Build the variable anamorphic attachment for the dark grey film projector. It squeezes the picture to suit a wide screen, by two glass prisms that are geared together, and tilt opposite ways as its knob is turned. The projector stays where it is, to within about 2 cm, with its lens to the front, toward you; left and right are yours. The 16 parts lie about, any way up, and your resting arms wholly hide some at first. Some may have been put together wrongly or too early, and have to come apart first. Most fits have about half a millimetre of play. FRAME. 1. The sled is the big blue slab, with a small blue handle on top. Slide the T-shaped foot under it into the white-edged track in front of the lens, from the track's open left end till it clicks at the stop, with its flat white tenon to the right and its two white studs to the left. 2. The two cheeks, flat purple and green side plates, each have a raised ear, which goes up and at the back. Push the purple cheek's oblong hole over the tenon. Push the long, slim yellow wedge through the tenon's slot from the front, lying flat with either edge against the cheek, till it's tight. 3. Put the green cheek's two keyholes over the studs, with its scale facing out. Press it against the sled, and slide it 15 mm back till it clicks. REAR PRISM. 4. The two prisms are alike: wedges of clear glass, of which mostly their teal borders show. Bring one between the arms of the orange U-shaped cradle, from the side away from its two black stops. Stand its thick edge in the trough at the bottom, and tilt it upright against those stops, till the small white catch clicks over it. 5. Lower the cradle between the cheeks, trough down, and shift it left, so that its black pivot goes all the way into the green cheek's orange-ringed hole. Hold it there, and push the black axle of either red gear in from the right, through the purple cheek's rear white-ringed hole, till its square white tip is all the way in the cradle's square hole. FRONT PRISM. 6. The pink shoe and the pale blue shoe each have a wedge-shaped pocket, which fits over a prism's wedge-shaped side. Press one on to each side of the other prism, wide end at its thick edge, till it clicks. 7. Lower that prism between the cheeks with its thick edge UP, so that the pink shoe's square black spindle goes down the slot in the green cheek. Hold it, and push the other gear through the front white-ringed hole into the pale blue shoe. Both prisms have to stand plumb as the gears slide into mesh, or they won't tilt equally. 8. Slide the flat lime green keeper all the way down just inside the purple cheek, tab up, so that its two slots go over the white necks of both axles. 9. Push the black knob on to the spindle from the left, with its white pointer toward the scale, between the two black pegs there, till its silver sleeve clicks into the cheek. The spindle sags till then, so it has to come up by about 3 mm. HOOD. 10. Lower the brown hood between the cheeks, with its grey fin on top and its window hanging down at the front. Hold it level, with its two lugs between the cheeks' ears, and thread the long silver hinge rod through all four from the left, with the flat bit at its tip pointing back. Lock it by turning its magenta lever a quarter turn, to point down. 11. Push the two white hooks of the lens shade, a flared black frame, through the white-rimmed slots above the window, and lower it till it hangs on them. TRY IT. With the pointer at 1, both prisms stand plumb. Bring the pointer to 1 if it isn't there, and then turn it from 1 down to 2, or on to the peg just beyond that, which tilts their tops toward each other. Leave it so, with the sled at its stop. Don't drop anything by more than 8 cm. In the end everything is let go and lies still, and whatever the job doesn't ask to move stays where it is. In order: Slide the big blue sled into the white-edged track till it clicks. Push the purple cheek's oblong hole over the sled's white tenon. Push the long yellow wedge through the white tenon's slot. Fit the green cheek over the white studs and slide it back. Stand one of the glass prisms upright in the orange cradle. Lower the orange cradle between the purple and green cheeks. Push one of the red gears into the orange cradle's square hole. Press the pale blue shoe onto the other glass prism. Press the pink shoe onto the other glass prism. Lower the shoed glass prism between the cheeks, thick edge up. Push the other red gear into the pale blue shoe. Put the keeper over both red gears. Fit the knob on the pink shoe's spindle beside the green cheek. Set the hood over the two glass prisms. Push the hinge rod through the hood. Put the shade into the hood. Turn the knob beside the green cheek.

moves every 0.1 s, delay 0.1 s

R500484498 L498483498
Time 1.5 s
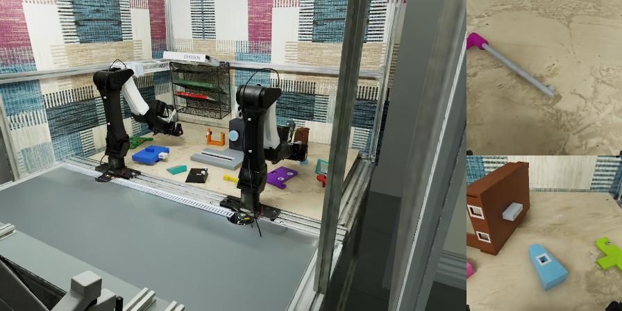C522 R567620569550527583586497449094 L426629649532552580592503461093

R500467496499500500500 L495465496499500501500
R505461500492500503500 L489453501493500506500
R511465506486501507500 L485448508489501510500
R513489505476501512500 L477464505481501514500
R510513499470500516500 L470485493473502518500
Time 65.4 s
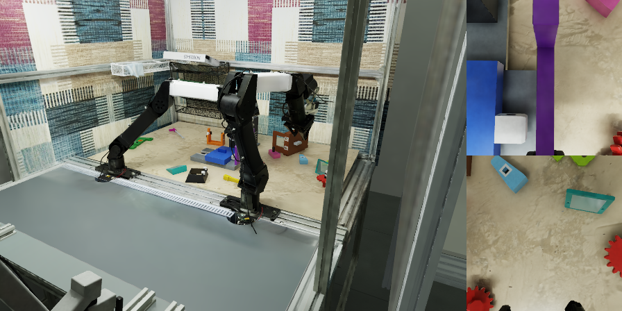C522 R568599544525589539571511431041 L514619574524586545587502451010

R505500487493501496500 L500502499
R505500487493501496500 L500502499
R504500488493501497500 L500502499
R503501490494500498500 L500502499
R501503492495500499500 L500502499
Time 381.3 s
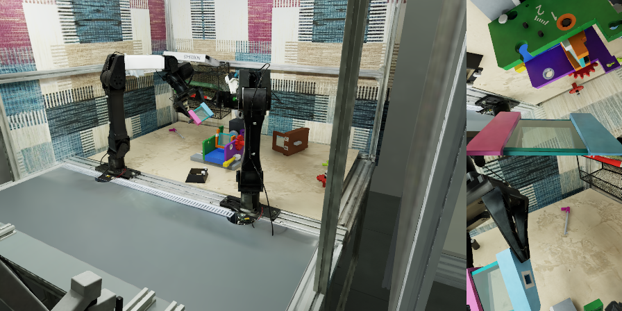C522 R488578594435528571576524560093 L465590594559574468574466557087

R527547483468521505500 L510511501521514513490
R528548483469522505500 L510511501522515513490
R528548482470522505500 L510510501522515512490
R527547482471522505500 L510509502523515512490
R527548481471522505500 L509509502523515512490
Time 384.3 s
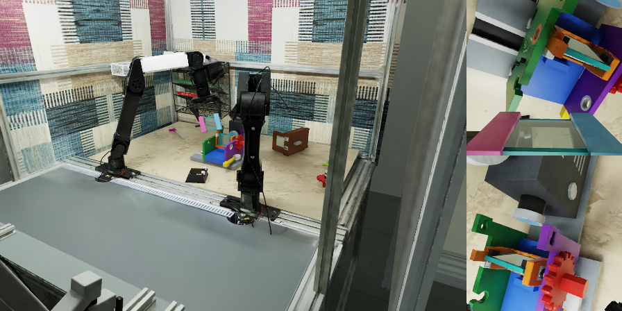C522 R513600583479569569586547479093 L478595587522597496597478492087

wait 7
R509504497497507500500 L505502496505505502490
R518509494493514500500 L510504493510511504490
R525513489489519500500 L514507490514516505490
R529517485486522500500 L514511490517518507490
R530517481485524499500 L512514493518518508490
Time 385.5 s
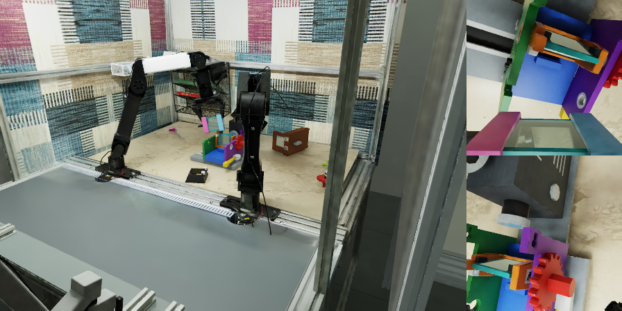C522 R518603582486572568583546467093 L481596584521598501596480479087

R531514480486525499500 L513513496519517508490
R531511479487526498500 L513512497520517508490
R533508478488526497500 L514510497521518507490
R533506477488526496500 L508507500516513506490
R533504476489526496500 L504503505511507504490
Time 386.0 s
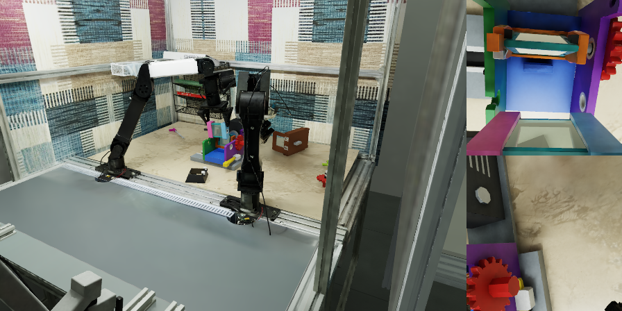C522 R528610575505583556569537438093 L487601579514598516589494455087

R532502474489527495500 L501500509507502502490
R532501472489527494500 L500499508506500501490
R532500471490527493500 L499500507505500501490
R533499470490527492500 L498501507504500501490
R534499470490527491500 L498501506503499501490
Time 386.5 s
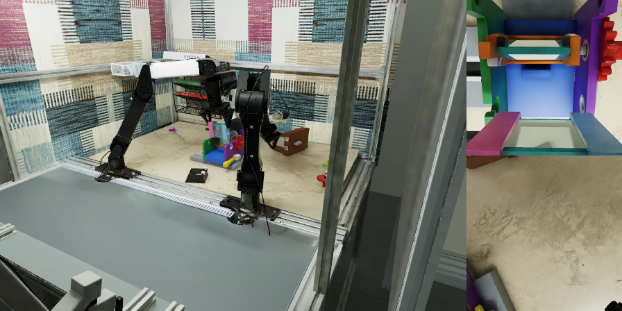C522 R539613566525588541548526416093 L488601580514597520587498450087

R534499470490526490500 L499501503
R535499470491526488500 L499501501
R534499470491526487500
R535500471491526486500
R535502470491525486500 L499502500
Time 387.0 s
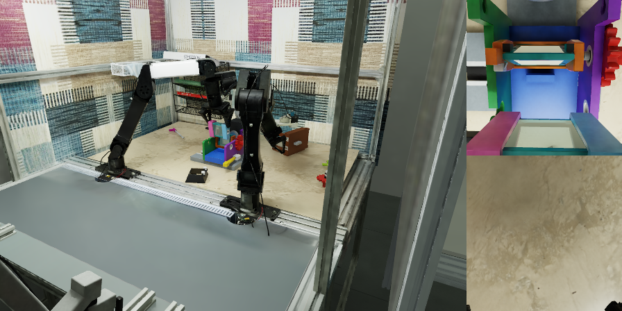C522 R550615558543587522522513403093 L488600581514596523587500450087

R537503471491525485500
R537505471492524483500 L500502500
R537511471491523482500 L500502499
R537515471491523482500
R537518471491522481500
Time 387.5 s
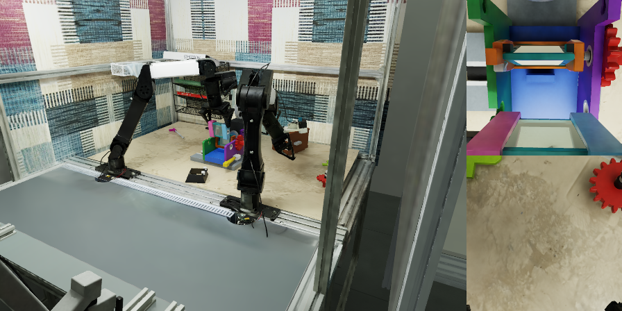C522 R563620550559580500494504400093 L488600581514596523587500450087

R536519472492521480500
R527511478494515484500
R524508479494513484500
R523506479495512484500
R522508477493512484500
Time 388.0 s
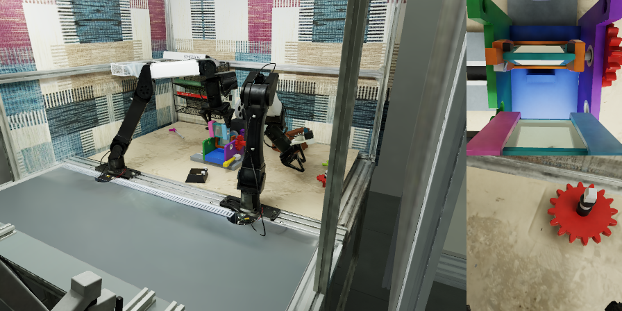C522 R574629543569569481472501404093 L488601581513596523587500451087

R515505481494509488500
R512501484494507489500
R511498484495506489500
R510500482493506490500
R509501482493505492500
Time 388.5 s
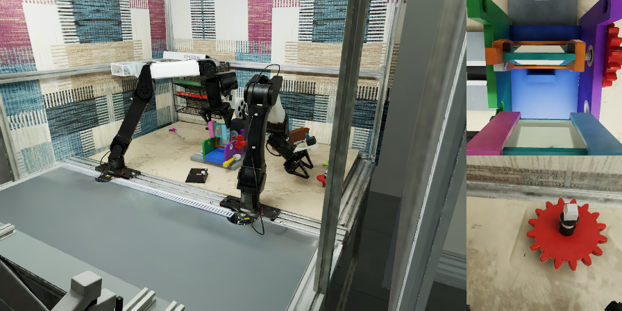C522 R579634538574561472462503407093 L488601581513597523587500451087

R507500485493504492500
R507498485493504493500
R506498486493504493500
R506499485493504494500
R505498486493503494500
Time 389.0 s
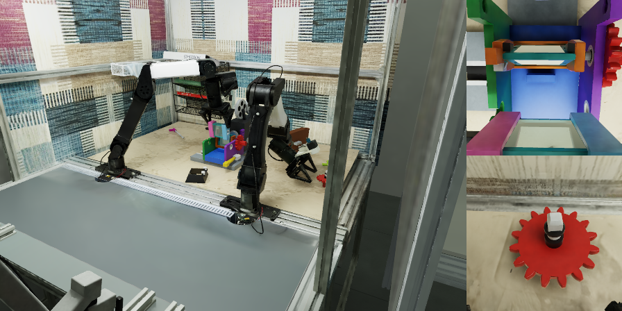C522 R582636535576557467458504409093 L488601581513597523587500451087

R503497488493502495500
R502495490493501496500
R501494491493501497500
R500494491493501497500
R500494491493500498500
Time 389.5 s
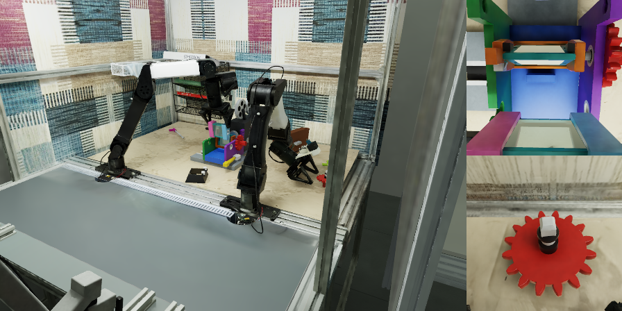C522 R583637534577554465456505410093 L488601581513597523587500451087

R500495492494500499500
R499496494495500499500
R499498496496500500500
R499499497
hold
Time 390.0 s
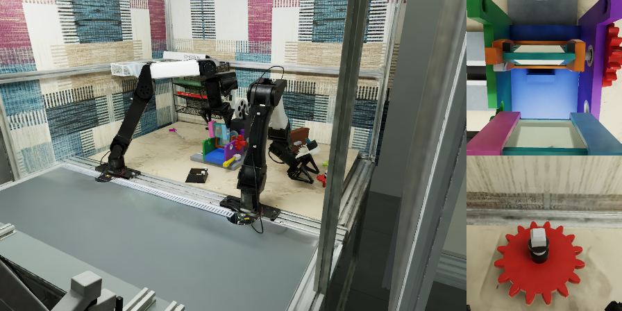C522 R583635532578550462456501410093 L488601581513597523587500451087

hold
hold
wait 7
R510500498
R517500495
R521500493
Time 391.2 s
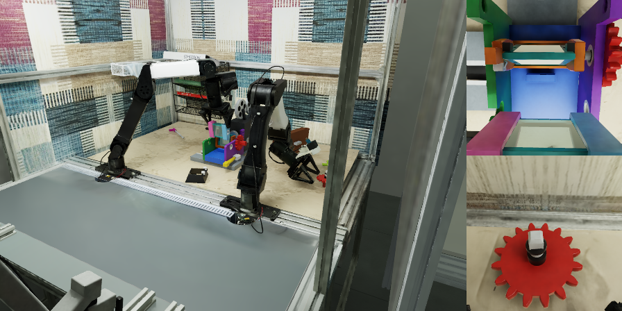C522 R584635531577550461455500411093 L488601581513597523587500451087

R519499495
R516498499502497500500
R514496501503497500500
R510496503504497500500
R509496504504497499500
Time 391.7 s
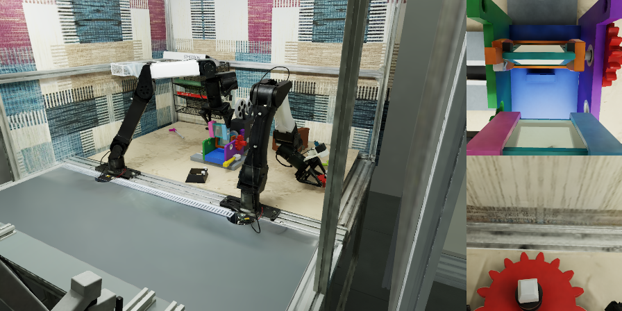C522 R590637527576550459454497411093 L488601581513597523587500451087

R508497504505497499500
R508499502504498500500
R509499501504498500500
R507499503504498500500
R504499504505498500500
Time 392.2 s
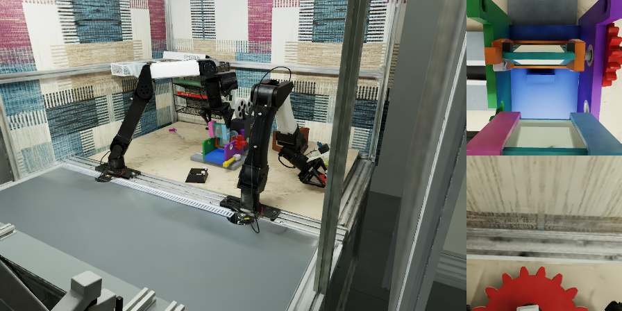C522 R593637526577549459454497411093 L488601581513597523587500451087

R503498505505498500500
R502498505504498500500
R501498504504498500500
R501498504504499500500
R501497503504499500500
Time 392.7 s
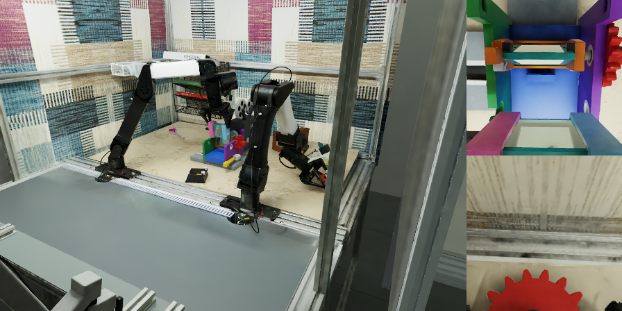C522 R593638526577550460455497411093 L488601581513597523587500451087

R502496503503499500461
R501497502502499500461
R500500501501500500479
R499501500500500500486
R500500500499500500486
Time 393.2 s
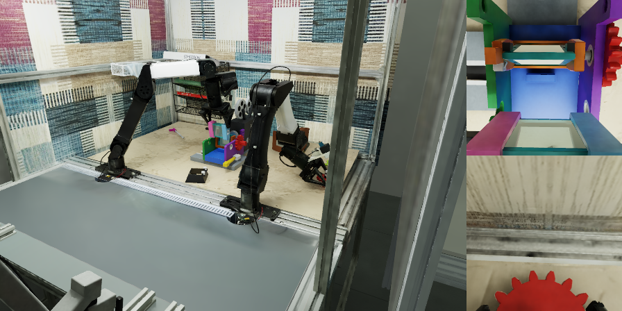C522 R594637527577551463456500410068 L488601581513597523587500451087

R500500499499500500486
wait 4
R499484502498499501490
R499468505497497502490
R499465512492493505490
R499469517489489508490
R496484519484486512490
R493494517481484515490
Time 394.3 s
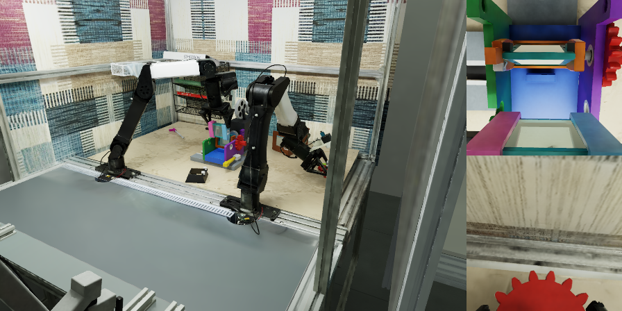C522 R594628530578552464462494408068 L488601581513597523587500451087

R493497518481484516490
R494498520481483515490
R493500521481483515490
R492504520480482515490
R492506519479482516490
